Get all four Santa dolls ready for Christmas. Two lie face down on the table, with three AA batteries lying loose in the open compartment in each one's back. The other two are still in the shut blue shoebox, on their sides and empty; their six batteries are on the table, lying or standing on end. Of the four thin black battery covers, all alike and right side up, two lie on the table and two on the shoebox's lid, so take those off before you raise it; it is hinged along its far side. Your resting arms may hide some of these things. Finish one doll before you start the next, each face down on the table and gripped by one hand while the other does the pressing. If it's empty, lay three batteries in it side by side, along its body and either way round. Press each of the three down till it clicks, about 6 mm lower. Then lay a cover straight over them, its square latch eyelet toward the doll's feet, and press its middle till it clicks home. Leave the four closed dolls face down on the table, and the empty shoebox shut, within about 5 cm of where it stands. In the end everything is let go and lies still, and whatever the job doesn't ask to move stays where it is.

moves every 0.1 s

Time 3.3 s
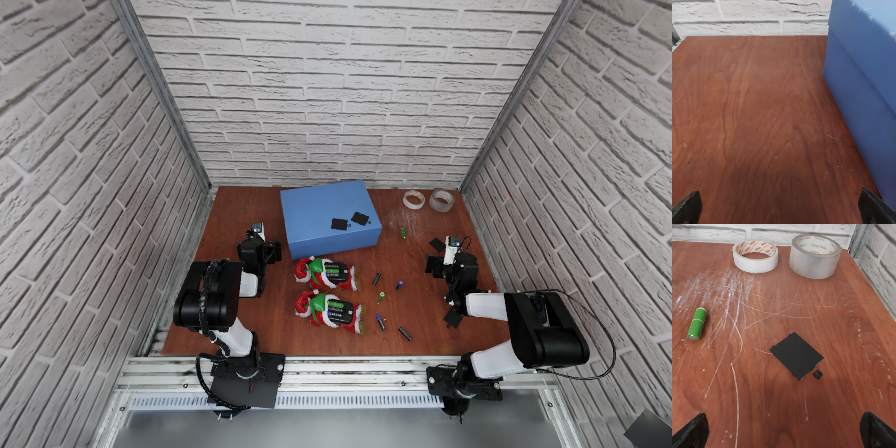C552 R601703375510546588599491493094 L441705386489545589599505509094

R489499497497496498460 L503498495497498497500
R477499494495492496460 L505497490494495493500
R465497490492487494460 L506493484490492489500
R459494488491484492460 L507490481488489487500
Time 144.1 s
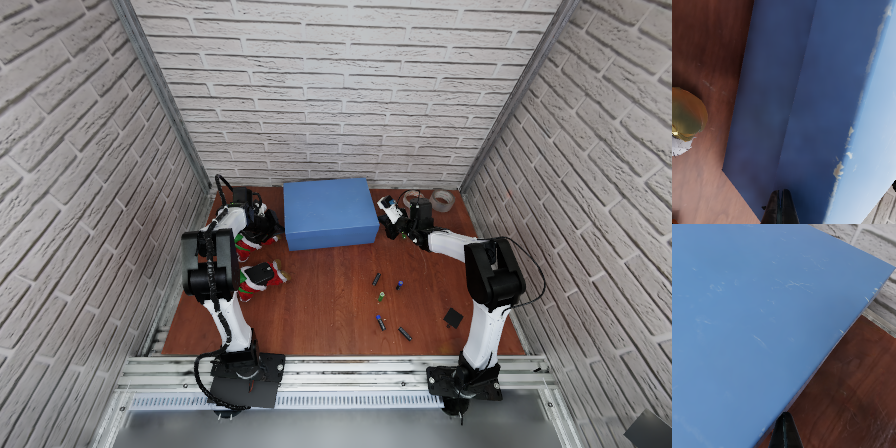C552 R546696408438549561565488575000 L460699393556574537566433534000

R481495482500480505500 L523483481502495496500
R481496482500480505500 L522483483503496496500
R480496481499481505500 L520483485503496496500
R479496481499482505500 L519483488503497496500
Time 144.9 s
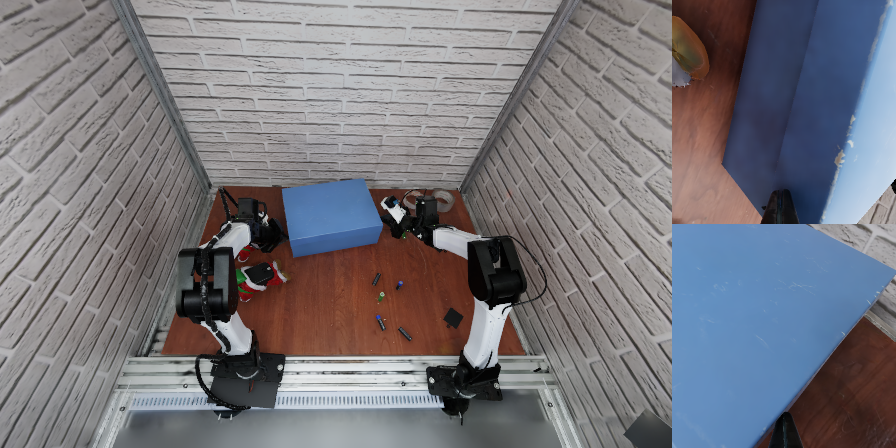C552 R548696408432548555557487581000 L464698385552574542562433541000

R479497483498487505500 L510485499503501497500
R482497485498488505500 L506485501504500498500
R484497486498489505500 L504485503504500498500
R486498487499490504500 L502485504505499499500
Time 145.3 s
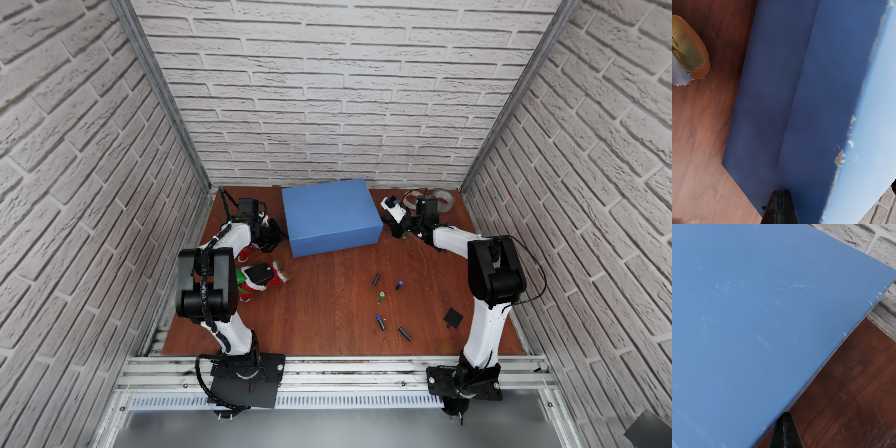C552 R548696408431548554556487582000 L464698385552574542562433541000

R486497487499491504500 L502485504505500499500
R488498489499492504500 L499485505505499500500
R491498490499493503500 L497486507505498501500
R492498491499493503500 L495486507506498501500
R492498491499493503500 L495485507506498501500
R491498491499493503500 L495486507505498501500
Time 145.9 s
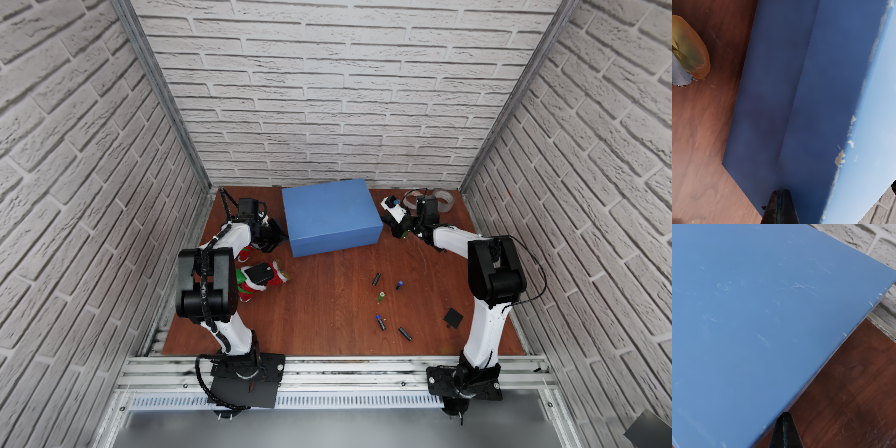C552 R548696408431548554555487582000 L464698385552574542562433541000

R491498491499494503500 L496486507505498501500
R491498492499494503500 L496486507506498501500
R492499492499494503500 L496485507506498501500
R492499493499495503500 L496485507506498501500
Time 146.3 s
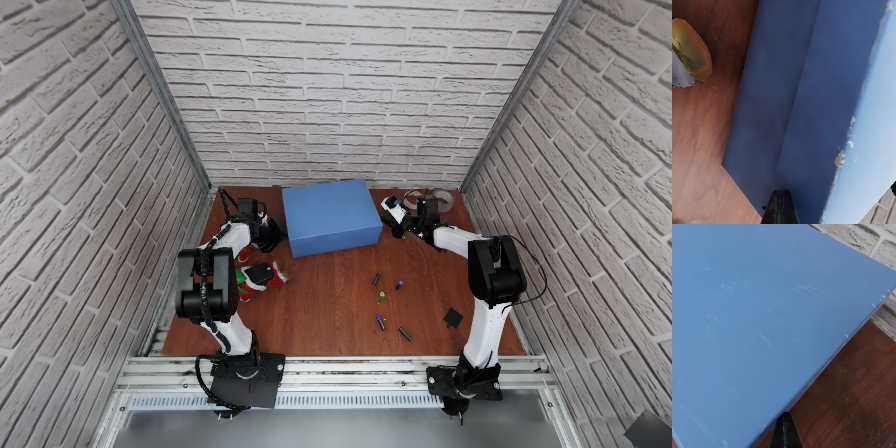C552 R547696407429547552553487584000 L463698385551574543562433541000

R493499494499496502500 L497486507505498501500
R494500495499497501500 L499488506504499500500
R496500497 L500491505504500500500
R497501497 L501493505
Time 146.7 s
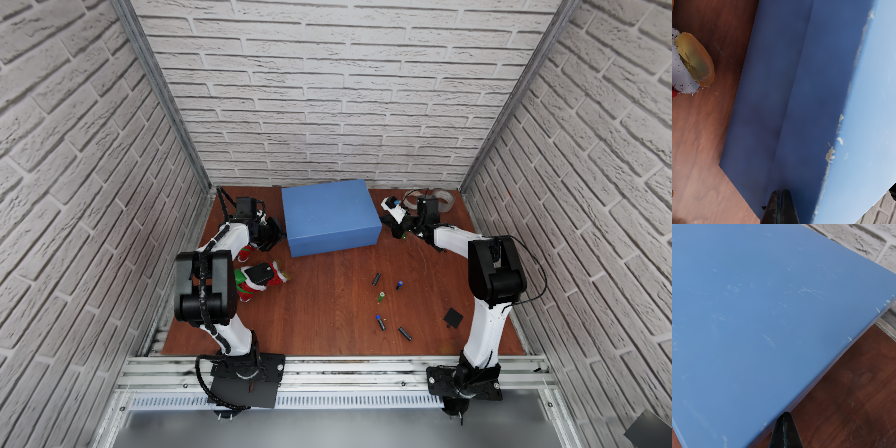C552 R547695407427547550551488585000 L462696386550574546562433540000

R497501498 L502494504
R497502498 L502495504
R498502498 L502496503
R498501498 L502496503
